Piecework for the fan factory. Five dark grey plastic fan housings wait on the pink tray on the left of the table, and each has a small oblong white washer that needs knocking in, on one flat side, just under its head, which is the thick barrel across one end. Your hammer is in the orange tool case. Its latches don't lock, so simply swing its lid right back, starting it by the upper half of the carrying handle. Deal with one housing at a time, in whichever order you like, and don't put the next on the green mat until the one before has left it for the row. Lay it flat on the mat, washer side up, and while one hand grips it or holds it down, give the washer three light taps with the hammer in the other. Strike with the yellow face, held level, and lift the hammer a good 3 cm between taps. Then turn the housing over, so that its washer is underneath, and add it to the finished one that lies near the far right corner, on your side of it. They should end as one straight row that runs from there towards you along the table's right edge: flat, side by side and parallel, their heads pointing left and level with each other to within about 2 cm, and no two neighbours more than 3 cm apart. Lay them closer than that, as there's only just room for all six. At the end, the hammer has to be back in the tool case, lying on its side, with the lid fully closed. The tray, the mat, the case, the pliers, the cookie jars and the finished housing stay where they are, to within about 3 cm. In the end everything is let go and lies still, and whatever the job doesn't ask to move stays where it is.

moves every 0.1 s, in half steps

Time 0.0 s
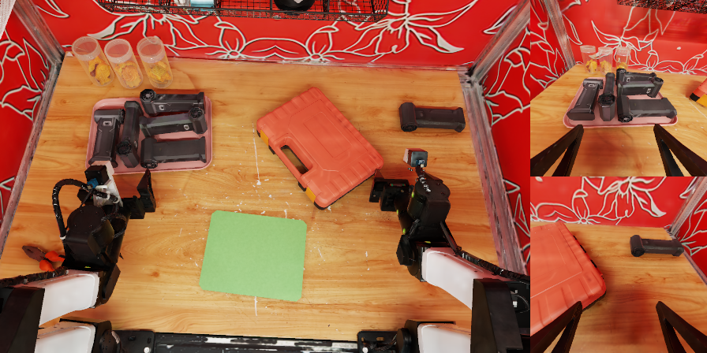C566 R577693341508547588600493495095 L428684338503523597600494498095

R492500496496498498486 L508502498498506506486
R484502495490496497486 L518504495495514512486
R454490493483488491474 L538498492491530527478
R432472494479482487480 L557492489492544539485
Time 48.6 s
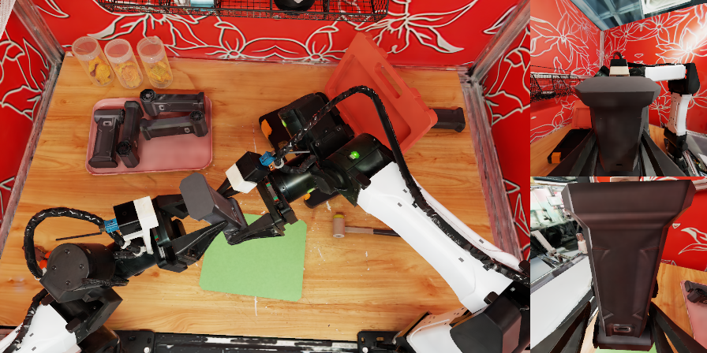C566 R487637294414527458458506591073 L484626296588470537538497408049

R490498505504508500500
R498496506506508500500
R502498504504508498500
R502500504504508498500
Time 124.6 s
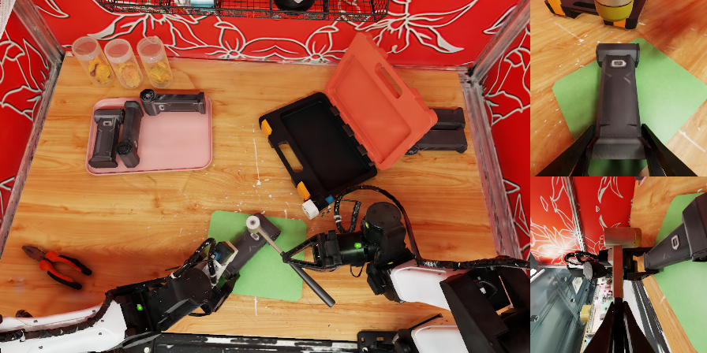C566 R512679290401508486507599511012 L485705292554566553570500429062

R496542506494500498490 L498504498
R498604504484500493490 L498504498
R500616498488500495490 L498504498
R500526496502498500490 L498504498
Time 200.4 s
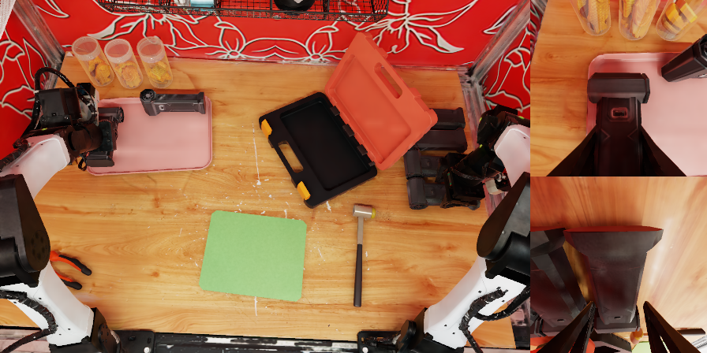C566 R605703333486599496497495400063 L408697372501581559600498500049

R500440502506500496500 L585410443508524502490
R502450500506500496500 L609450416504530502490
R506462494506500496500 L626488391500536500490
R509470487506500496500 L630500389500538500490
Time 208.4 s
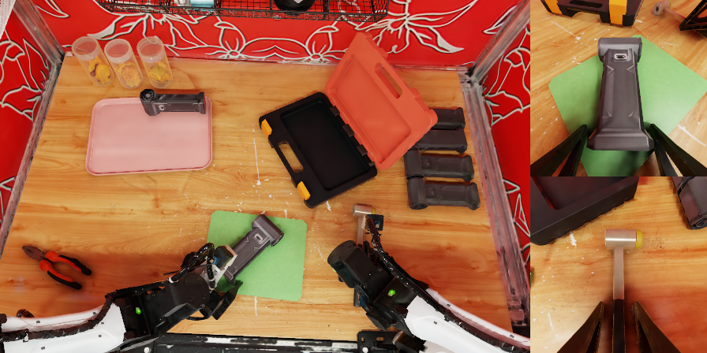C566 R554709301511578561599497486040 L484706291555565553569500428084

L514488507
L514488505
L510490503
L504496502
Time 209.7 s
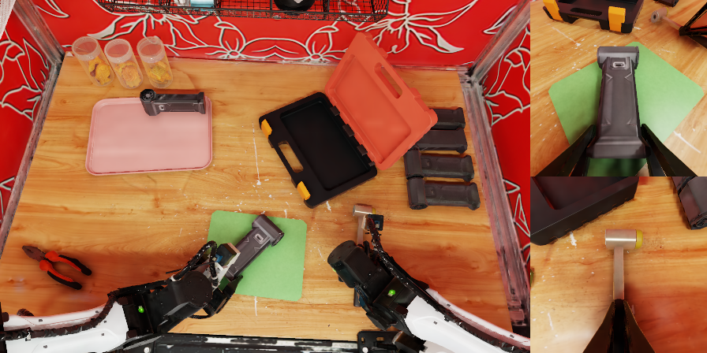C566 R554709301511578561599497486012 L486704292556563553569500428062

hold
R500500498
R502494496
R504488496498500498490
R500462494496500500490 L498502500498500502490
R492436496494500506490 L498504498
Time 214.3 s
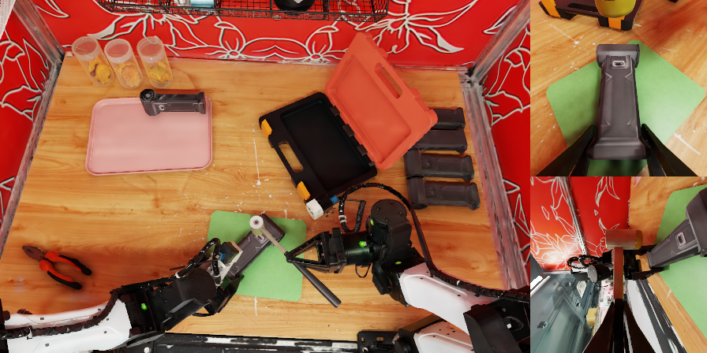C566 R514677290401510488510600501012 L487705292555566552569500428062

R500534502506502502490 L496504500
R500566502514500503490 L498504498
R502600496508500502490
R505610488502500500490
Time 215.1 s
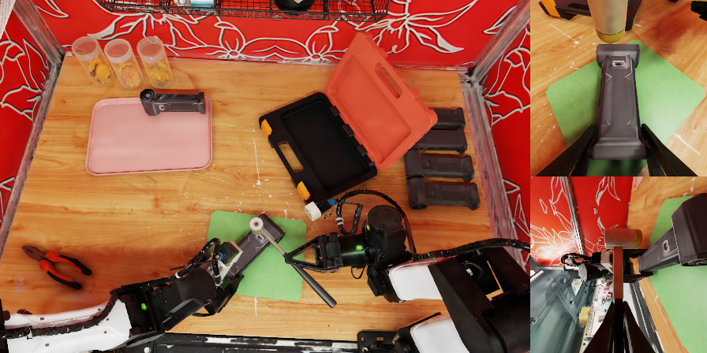C566 R514684290401509488508599509012 L487705292555566552569500428062

R504482492490502497490
R502558498484502495490
R504618496475502491490
R505632488475502491490
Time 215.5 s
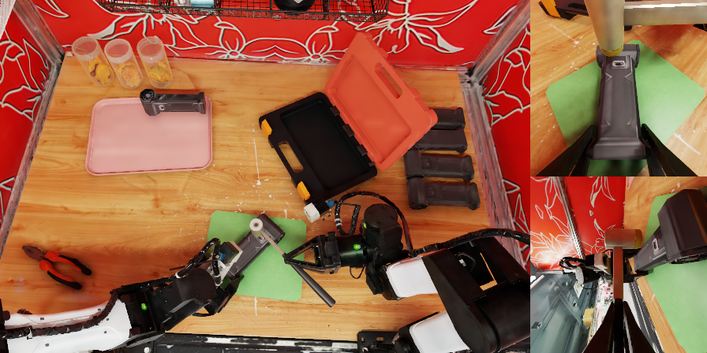C566 R514689291401511488511599502012 L487705292555566552569500428062

R505538486492500498490
R503464488494502498490
R505422490490504497490 L498502498
R503402490494502498490
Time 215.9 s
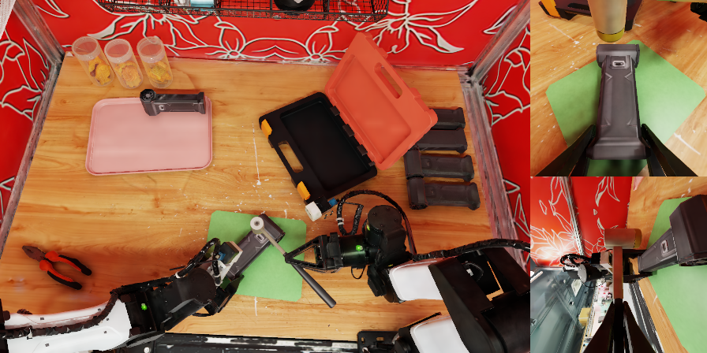C566 R514681291401509489507599511012 L487705292555566552569500428062

R504480492490500499490
R502558494484500495490 L498502500
R504622492473500491490 L498504500
R505630484475500491490
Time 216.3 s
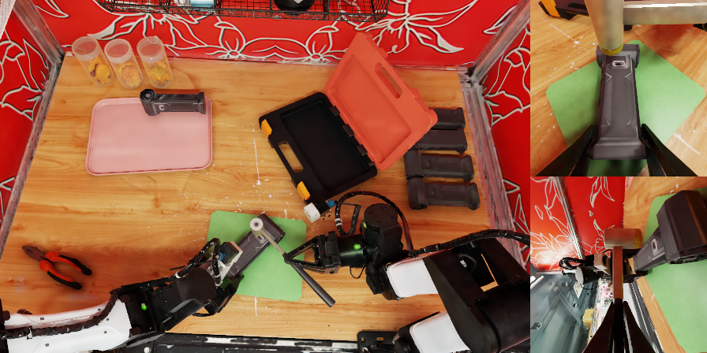C566 R514687291401511489511599503012 L487705292555566552569500428062

R505534486494500498490
R503460490498502500490
R506448492490504497490
R505464488488502497490
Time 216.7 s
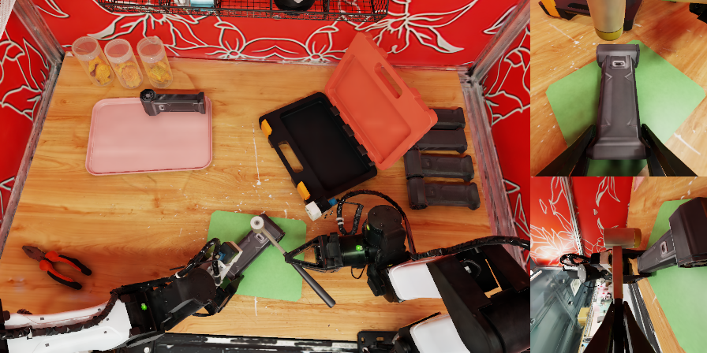C566 R514683291401509489508599511012 L487705292555566552569500428062

R506494492475506489490
R508498498471510486490
R511486509479518481490
R513484519485524479490
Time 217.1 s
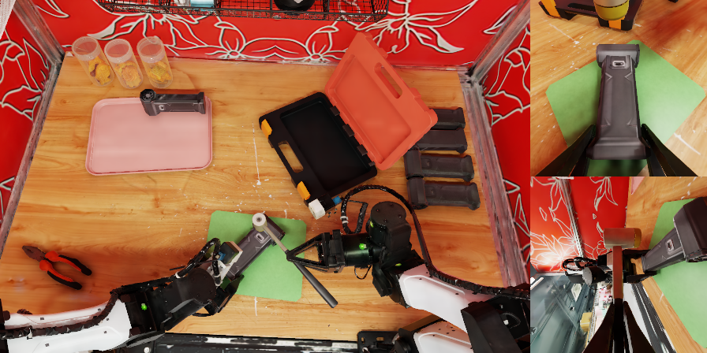C566 R514679291401513494513599506012 L487705292555566552569500428062

R522498527484532469490
R528514532482536461490
R536522536483542451490
R544528538485546445490
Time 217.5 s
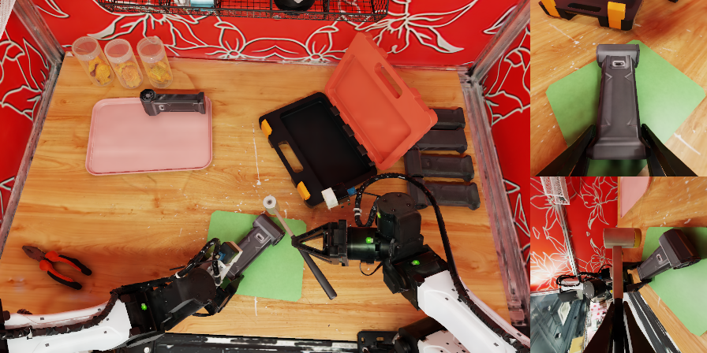C566 R517674297405528511529596502012 L487705292555566552569500428062

R558536535490548432490
R568540532494550424490
R580548530501548416490
R589554523505546410490
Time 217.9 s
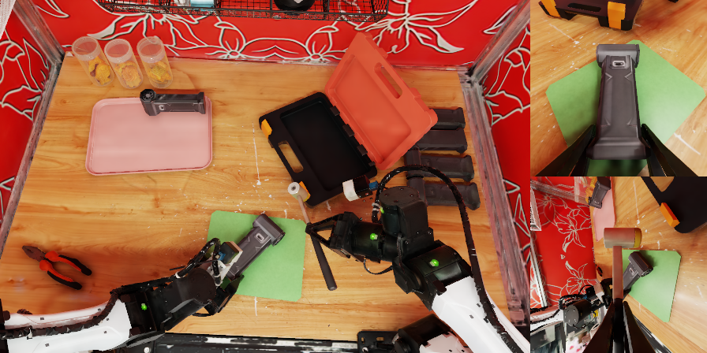C566 R525675302424557532558581494012 L487705292555566552569500428062

R599562518511542405490
R607566516515540403490
R613566512521534403490
R619564511527532402490
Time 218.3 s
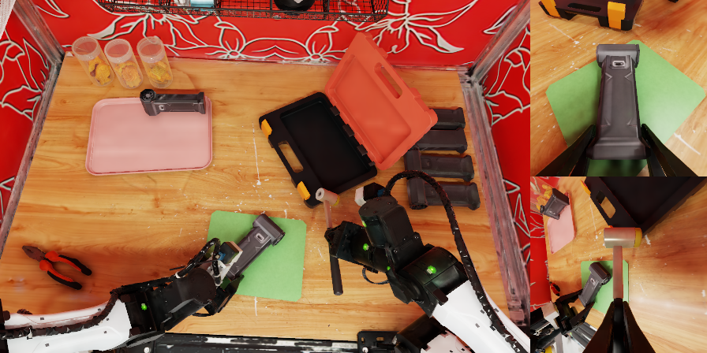C566 R536684302461580545587548489012 L487705292555566552569500428062

R619566507531526406490
R622574501531524406490
R612576494523520419490
R598564495522516431490
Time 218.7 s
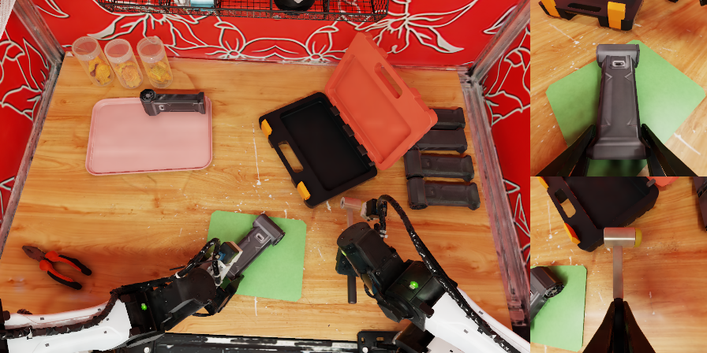C566 R548695300495584555599513489012 L487705292555566552569500428062

R570536504517514453490
R549514509514512469490
R533500514513512481490
R527500513511510485490
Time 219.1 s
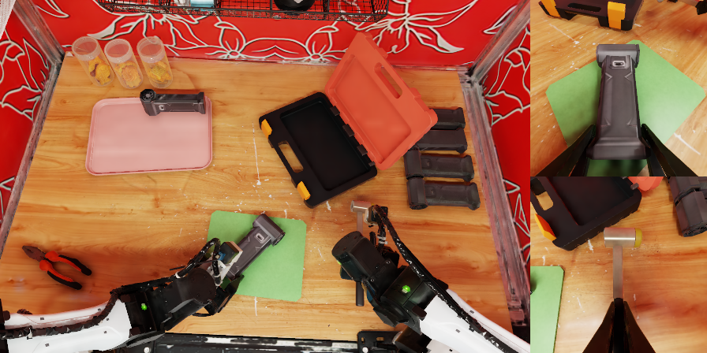C566 R552698300506581558599502488012 L487705292555566552569500428062

R525502509509510487490
R524504507507508488490
R522504503505508490490
R518504501504506492490
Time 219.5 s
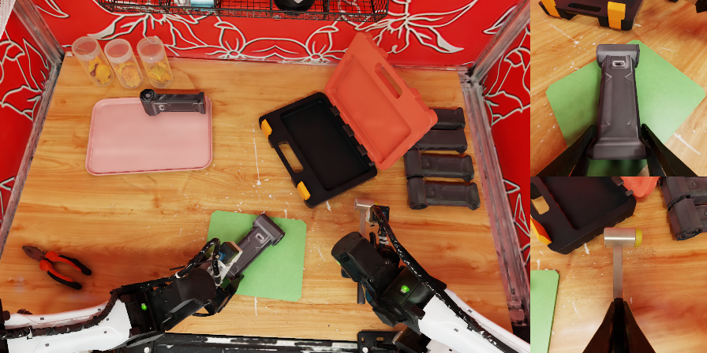C566 R554698301510580560599498486012 L487705292555566552569500428062

R512502501504506494490
R508502500
R504502498
hold
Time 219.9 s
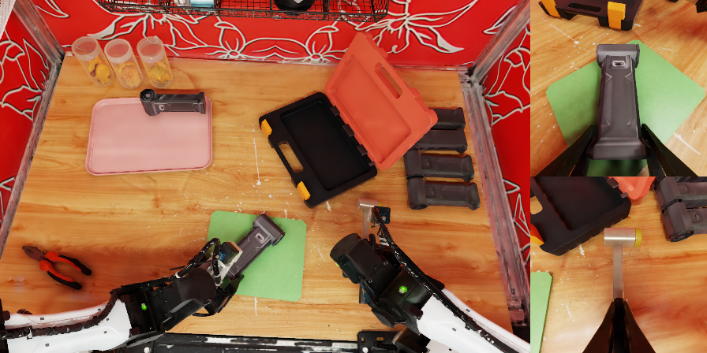C566 R555699301513578561599496485012 L487705292555566552569500428062

hold
hold
hold
R498508500 L496500498498500502490
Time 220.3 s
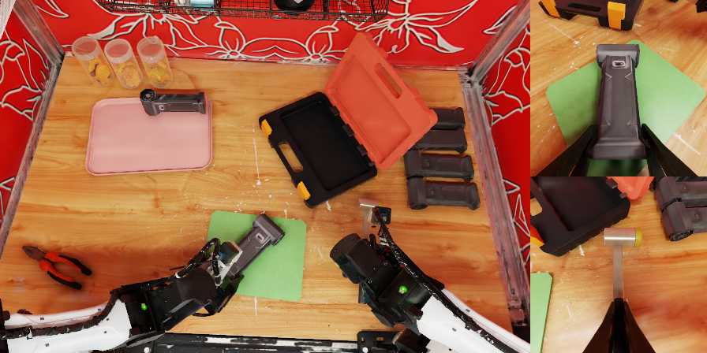C566 R555699301513578561599496484012 L487705292555566552569500428062

R496516502500498502490 L494498496496500504490
R496532502 L492478494496500506490
R494544504 L494456494494500506490
R494544504 L508430496484496499490
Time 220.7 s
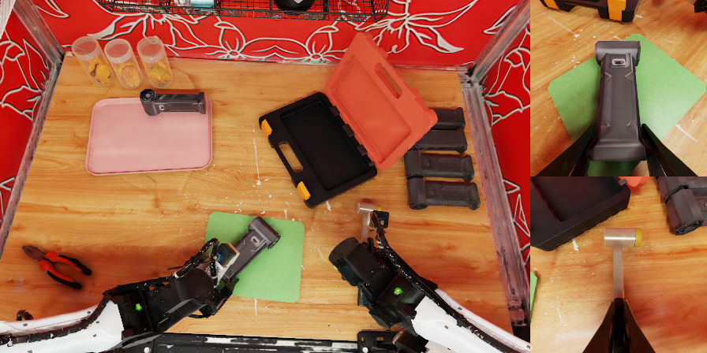C566 R556703300513579560599495484012 L484705290552569550569501428062

R492536506 L526404501475492489490
R490520509504498506490 L550392507459484476490
R490510509 L569382512446476463490
R492504506502498504524 L585382517435468456490
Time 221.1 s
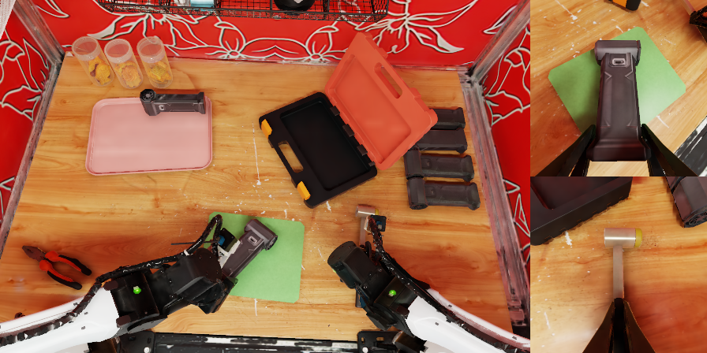C566 R555708300513578561599496484014 L484697289545583533575485436062

R494502502500498500524 L591384519431464452490
R498494498496498498519 L593386523429460450490
R504490492492496496500 L590388525429458450490
R496466492494490494511 L586390527427458452490
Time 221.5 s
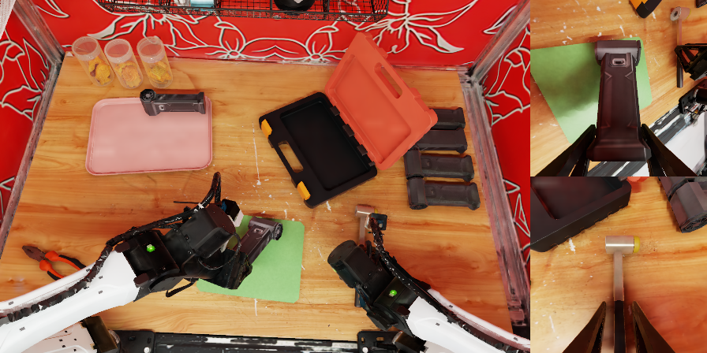C566 R555706301513576563598498483037 L491689292549587510584457467062

R488444493498482492511 L582392527427458454490
R467430492507464488516 L578394532425460456490
R453430489515448481511 L574396532426460458490
R441438485523432473516 L568396538426460458490
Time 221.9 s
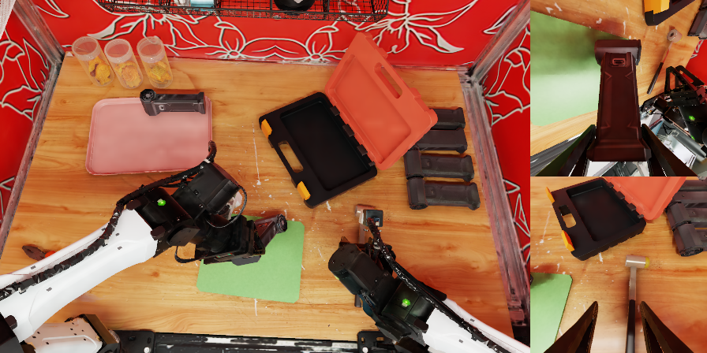C566 R548694302502569573600498499057 L496683297557581488582443509062

R431442490528424468511 L562398541426460460490
R421440492534418468514 L557398547426460460490
R414442495538414470509 L551398555426462462490
R411446491542410468505 L545400560434466462490
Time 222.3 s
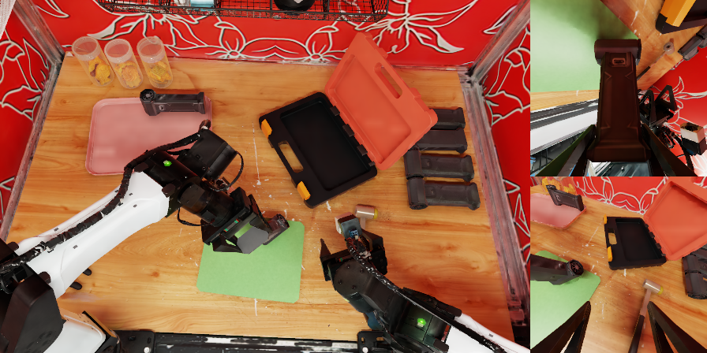C566 R538682301480553582593484533073 L499679301567568471571452551062

R403448487542406468500 L542402562444468463490
R399448486540406472500 L537410552464476464490
R397448484541408474500 L535416546480484467490
R415460483533422480500 L532426536496492470490
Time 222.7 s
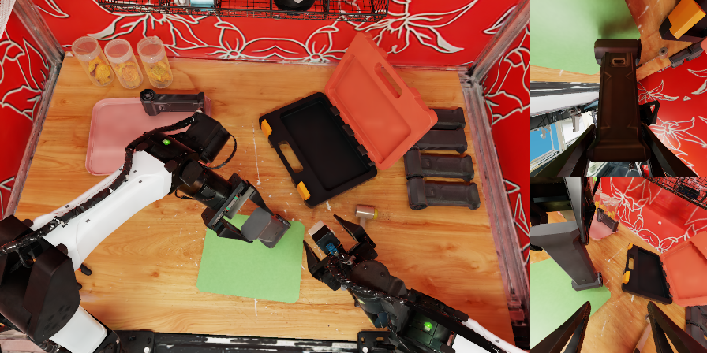C566 R527674300456541580573464559073 L500676305575556465560465572062

R429470482527434482500 L530434534507496474490
R447486483515452489500 L528438532513498475490
R459494482508464494500 L526440533515500475490
R469498484504474496500 L526442535517500475490
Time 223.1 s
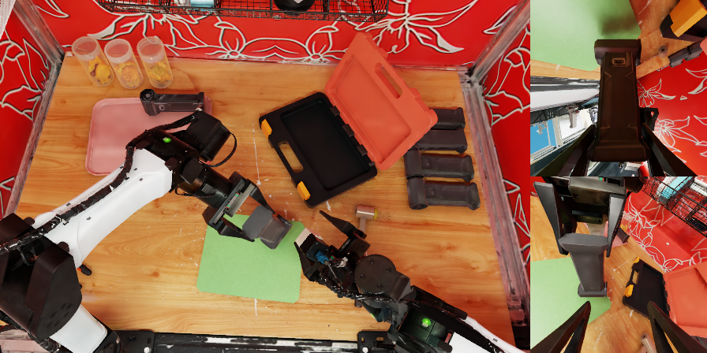C566 R522672300445537575560455566073 L500674305576554464559466574062

R475498485502478498500 L526442533517500475490
R479500487500482500500 L524450529517500477490
R481500487498484500500 L517466521513500483490
R483502489498486500500 L511480513511500489490
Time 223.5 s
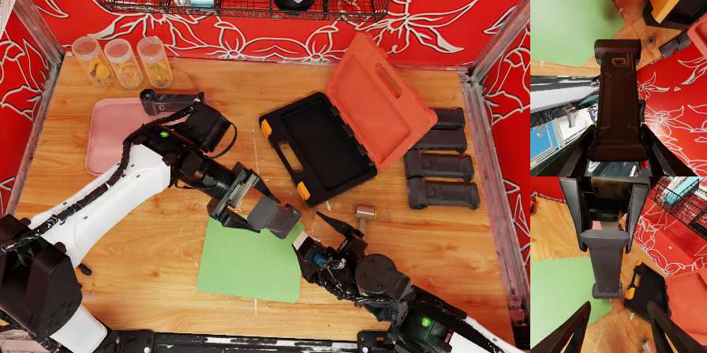C566 R521671299443536574557454568073 L503669308580550466556459572062

R487502491498488500500 L507488510508500494490
R492500494498492500500 L502492506506500496490
R496498496 L500494502
R498498498 L500496500
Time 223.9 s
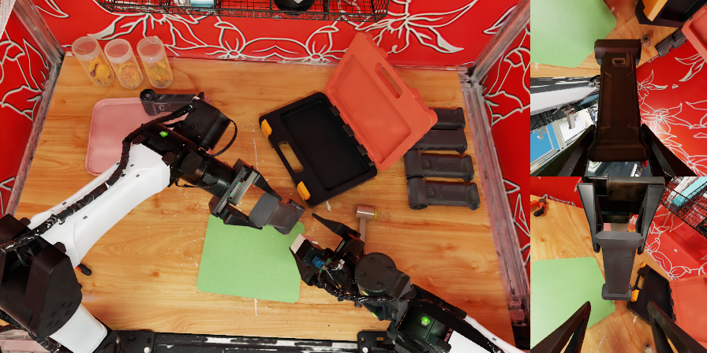C566 R520672298439537570554454571073 L504668309581548468555456571062

hold
hold
hold
L498496498
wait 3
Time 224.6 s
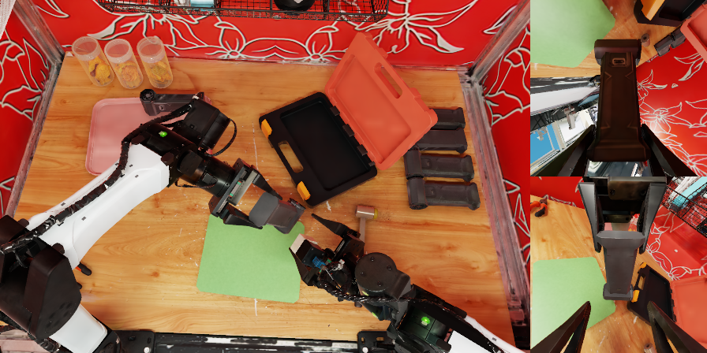C566 R520672298439537570553454571073 L504668309582548468554455571062

hold
hold
hold
hold
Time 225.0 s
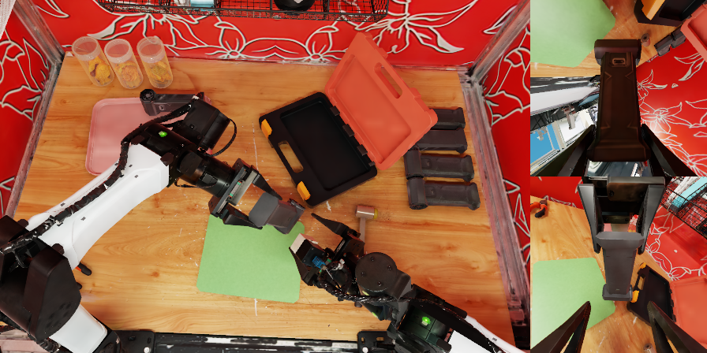C566 R520671298439537570554454571073 L504668309582548468554456571062

hold
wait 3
R494498504502500504500
R488494509504498508500
R479498521509496516500
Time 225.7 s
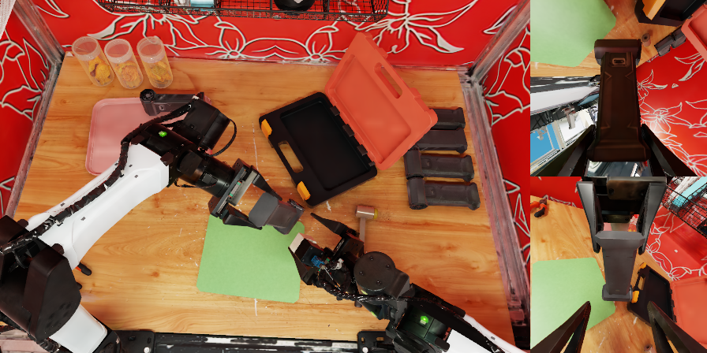C566 R519671299439537570554455571073 L504668309581548468554456571062

R472502530511494521500
R466516538511494521500
R460520538511492519500
R458510536511492517500
